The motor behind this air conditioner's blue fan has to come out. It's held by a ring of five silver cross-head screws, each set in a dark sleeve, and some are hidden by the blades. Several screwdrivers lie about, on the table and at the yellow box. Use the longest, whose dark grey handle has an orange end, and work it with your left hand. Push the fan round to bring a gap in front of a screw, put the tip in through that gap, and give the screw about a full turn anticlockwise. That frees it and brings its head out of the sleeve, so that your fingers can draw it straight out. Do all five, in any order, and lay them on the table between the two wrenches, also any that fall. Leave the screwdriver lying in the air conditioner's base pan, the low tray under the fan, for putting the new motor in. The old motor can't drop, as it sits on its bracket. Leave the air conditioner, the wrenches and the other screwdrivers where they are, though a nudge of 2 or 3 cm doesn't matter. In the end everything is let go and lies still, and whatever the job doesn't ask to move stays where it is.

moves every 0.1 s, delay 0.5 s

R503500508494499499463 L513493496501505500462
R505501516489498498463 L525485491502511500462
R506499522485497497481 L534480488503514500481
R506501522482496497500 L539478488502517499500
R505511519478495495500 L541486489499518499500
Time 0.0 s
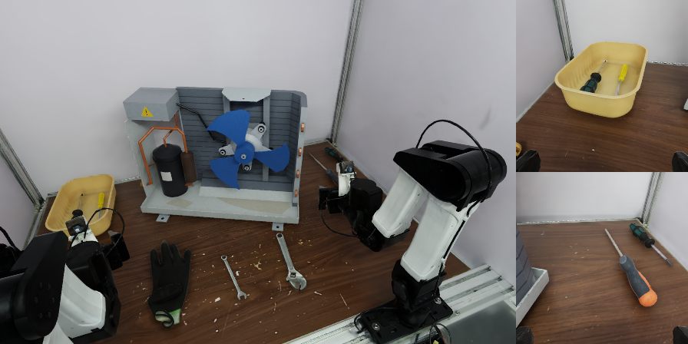C537 R556635417490523597599493512093 L393633363445518581583505556093

R505517515476495494500 L540493488497518498500
R505517514476494494500 L541499488495518498500
R505516514476494495500 L542502487493518498500
R506517514476494495500 L541503487493518498500
R505520514475494495500 L540503487493518498500
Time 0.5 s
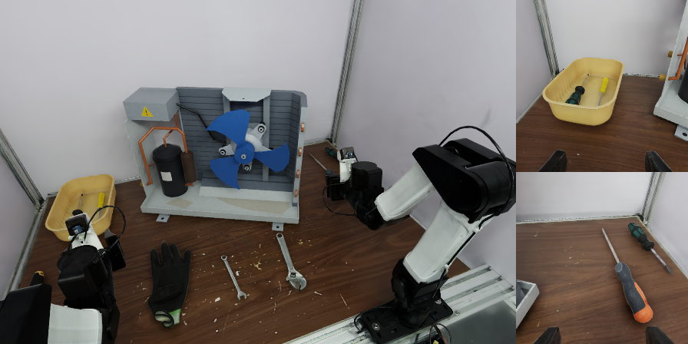C537 R559632425490532594599494513056 L402623359455511589589502545056

R505520513475494495500 L540503487493518498500
R505519511476495495500 L539501488493517498500
R506518511476495495500 L540494488495518499500
R506518510476495495500 L540487488498518499500
R506517509477495495500 L537485488499516499500
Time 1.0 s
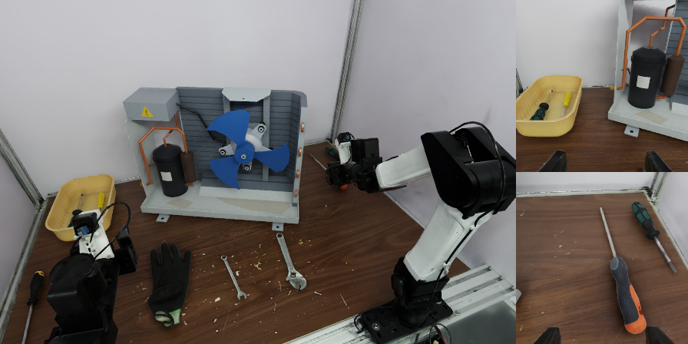C537 R562632435488554584598493518056 L418613354476505597597501524056

R506518508476495495500 L538484487500516499500
R506518508475494495500 L539482486500517499500
R506518507476495496500 L534481486501515499500
R507519505476495496500 L534480485502514499500
R507520503474495496500 L535479485503514499500
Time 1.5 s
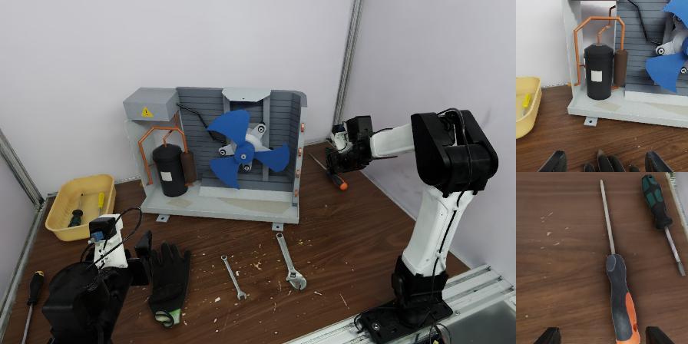C537 R563635446488573567597494524056 L433610349499507600600501501056

R506519502476495496500 L532480486503513498500
R506519502475495496500 L529478486504512498500
R507519498474495496500 L528477487504511498500
R507518498475496496500 L527477487505511498500
R507517488478497497500 L517480492504507498500
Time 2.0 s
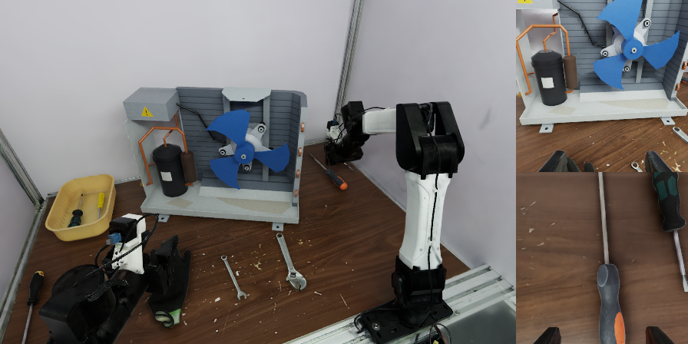C537 R565638456489587549595496530056 L450606343524507597597501476056

R506515478482498498500 L512482495504504498500
R506511475486498498500 L511480496504504497500
R505506481491499499500 L514478494505505497500
R504504488494499499500 L511476495506504496500
R504504491495499499500 L509476496506503496500
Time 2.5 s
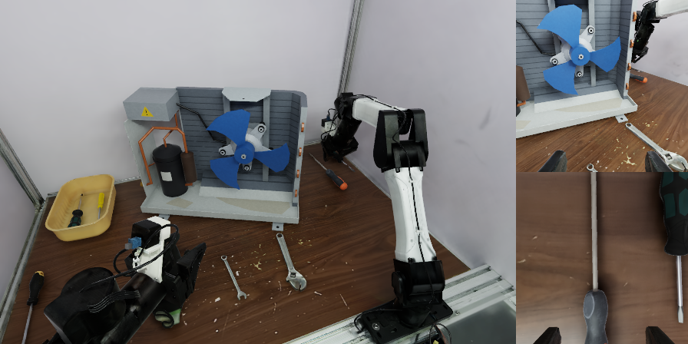C537 R566642467491595531594498534056 L465602337545506589589500455056

R504503493496499499500 L506477498506502496500
R502502496 L506477498505502496500
R501503498 L506477497505502496500
R500504499 L507477497505503496500
R500503501 L505478498505502496500
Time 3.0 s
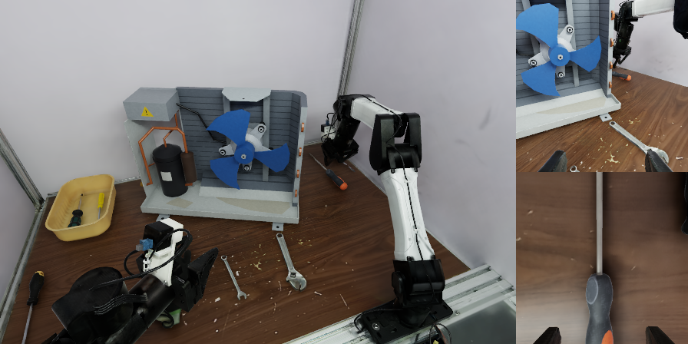C537 R566644463491597521594501535056 L471602335552507585586501448056

L502480499505501497500
L501481499505500497500
L500481499505500497500
L500481499505500497500
L499481500505500497500
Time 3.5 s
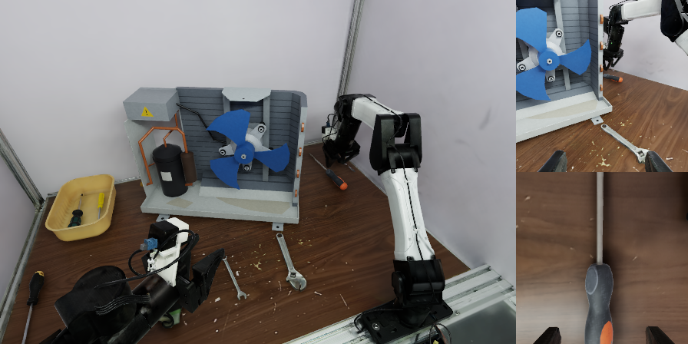C537 R567644461492598517593502536056 L474600333555506583583501444056

L499483500505500497500
L500489500503499498500
L501497500
L500500500
hold
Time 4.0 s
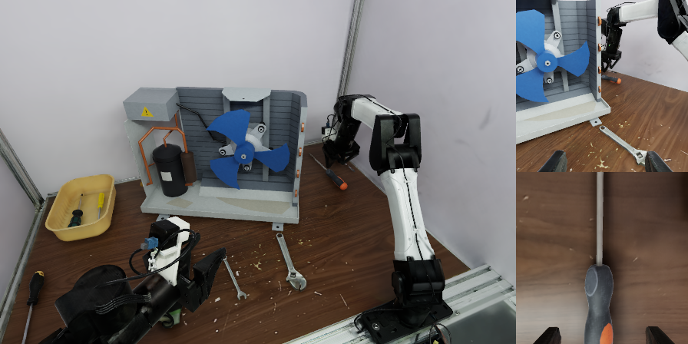C537 R567645461492598517593502536056 L475599333556504583583501444056

hold
hold
hold
hold
R499512498
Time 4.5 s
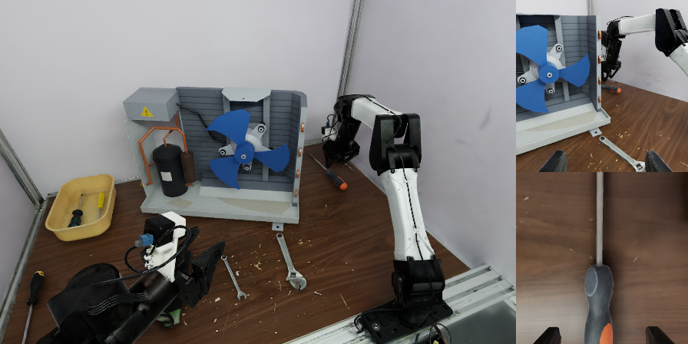C537 R567645461492598517593502536056 L475595333556500583583501444056

R499522496
R499525494499500500500
R498516498
R497506506504500500500
R497508505503500500500
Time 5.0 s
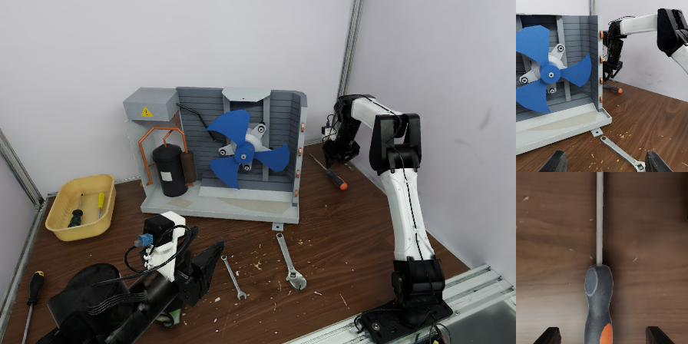C537 R567645461492598517593502536056 L474595333555500583583501445056

R498509501
R499511499
R499513498
R498514498
R498516497
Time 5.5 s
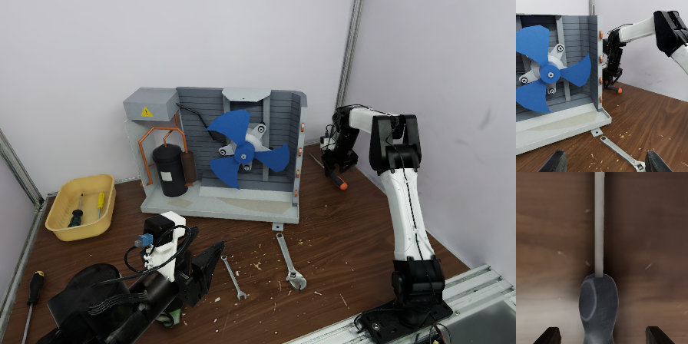C537 R567654460492599515593502536056 L474595333555500583583501445056

R498519496
R499519495
R499516494
R499513494
R499510494
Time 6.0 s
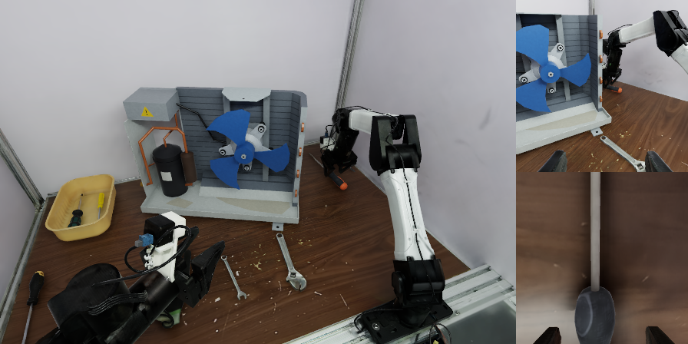C537 R567656462492598518593501536056 L474595333555500583583501445056

R499510494
R499510494
R499509495
R499506497
R498503498
